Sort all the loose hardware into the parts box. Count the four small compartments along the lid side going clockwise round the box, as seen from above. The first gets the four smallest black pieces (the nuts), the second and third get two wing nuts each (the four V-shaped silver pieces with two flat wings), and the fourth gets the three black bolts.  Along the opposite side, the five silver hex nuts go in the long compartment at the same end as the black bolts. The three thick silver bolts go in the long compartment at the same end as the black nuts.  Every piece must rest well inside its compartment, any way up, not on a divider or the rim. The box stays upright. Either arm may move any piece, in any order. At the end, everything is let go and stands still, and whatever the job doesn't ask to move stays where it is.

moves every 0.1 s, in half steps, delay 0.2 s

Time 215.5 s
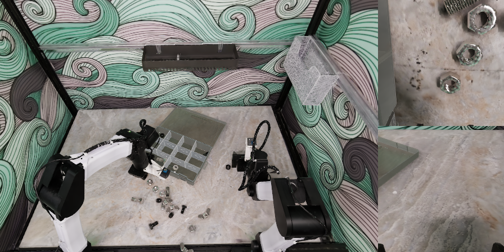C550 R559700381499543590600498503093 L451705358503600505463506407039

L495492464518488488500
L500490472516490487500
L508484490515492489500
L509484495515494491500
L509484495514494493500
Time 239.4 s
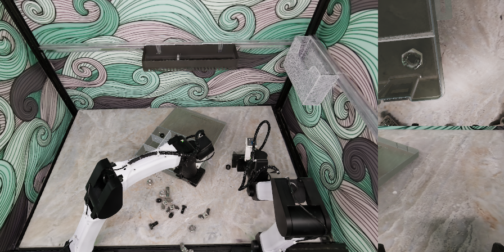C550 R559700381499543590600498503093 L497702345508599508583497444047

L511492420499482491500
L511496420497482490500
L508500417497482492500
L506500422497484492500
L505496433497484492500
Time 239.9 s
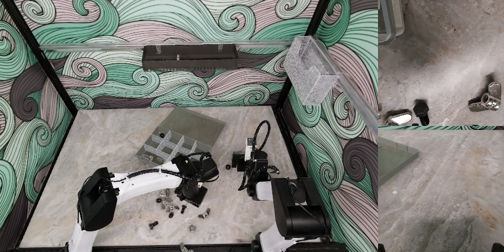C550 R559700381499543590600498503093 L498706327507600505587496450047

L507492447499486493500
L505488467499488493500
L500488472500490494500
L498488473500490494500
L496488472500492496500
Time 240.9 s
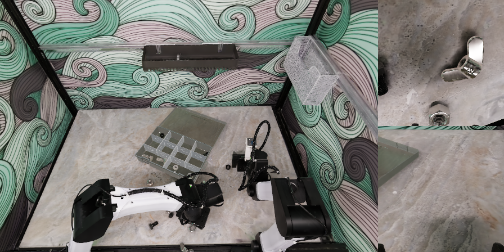C550 R559700381499543590600498503093 L500710311508600503591494459047

L494486483
L494484489
L496482494
L495482496
L495482496
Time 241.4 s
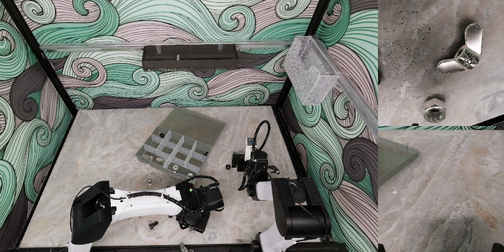C550 R559700381499543590600498503093 L500710308508600503591494460047

L495482496
L495484496
L495492496
L497500497
L496504498
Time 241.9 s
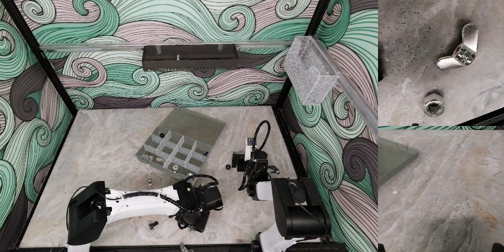C550 R559700381499543590600498503093 L500708308510599504592492461047

L498504499
L498504499
L498504499
L498504499
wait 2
L495522496497504507500
L491542494495508513500
L488558493495508517500
L486572492494506521500
L487562495495504517500
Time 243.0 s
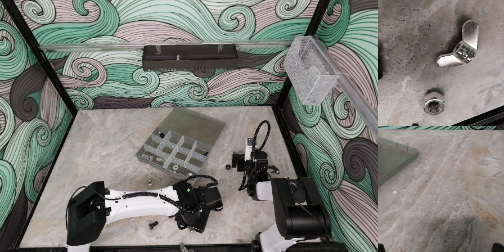C550 R559700381499543590600498503093 L499709308509600503591493460047

L488548497497504514500
L492532499496504509500
L496524498497504507500
L496522498498504506500
L497520501498504506500
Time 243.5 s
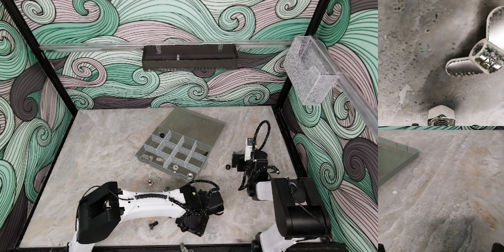C550 R559700381499543590600498503093 L498716307502600501591499459047

L497518501500502506500
L497518501
L497514501498502504460
L501506503499502502460
L504498502500502500473
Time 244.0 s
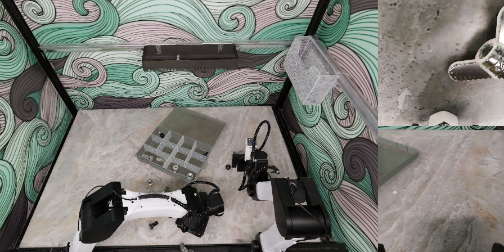C550 R559700381499543590600498503093 L497718307499600500591500459037

L504498502501500498478
L501462503501500498478
L501426503501500498478
L502388501
L500362500
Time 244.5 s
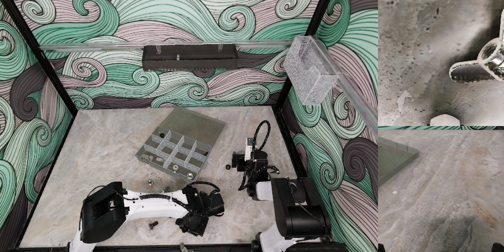C550 R559700381499543590600498503093 L497718307498600499591501458023

L490388498
L483424495
L474460494
L480476496
L490476498
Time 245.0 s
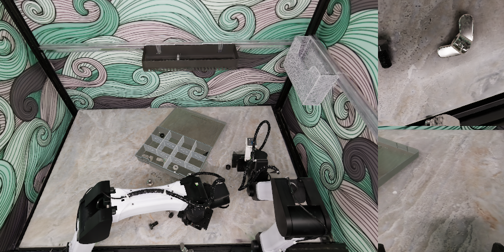C550 R559700381499543590600498503093 L499703307500600500591500458023

L494476500
L496476500
L497478501
L500486500
hold
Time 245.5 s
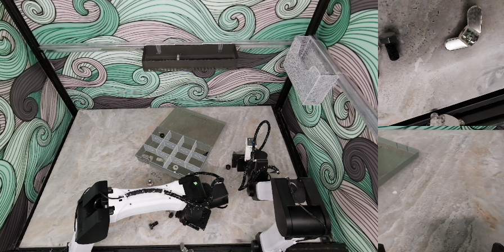C550 R559700381499543590600498503093 L498701307499600499591501458023

hold
L502504501
L502504501
L502504501
L502504501
L502504501
L502504501
L502504501
L502504501
L495502528503500499490
L488498556505500498490
L484496578508502497490
L482494592509502493490
L484492593512506492490
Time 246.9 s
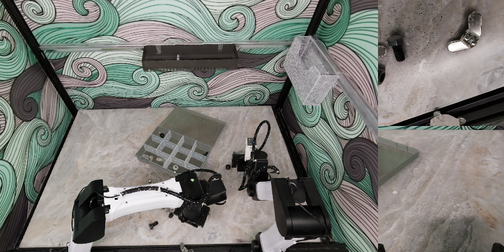C550 R559700381499543590600498503093 L496699310500600500591500458023

L486490589512508492490
L486488587512508492490
L487486590513508490490
L488484592515508489490
L492484594515508489490
